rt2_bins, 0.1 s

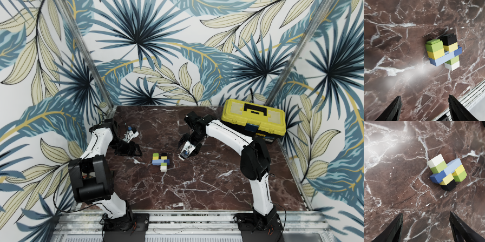R 304 41 113, -18 48 -86, 50 80 34, 64. L 288 292 116, 5 -46 -89, -25 -87 43, 64. Camera -111 60 885, 63 -1 -78, -1 -100 1

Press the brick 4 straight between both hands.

0 128 128 128 128 128 128 76 127 128 128 128 128 128 77
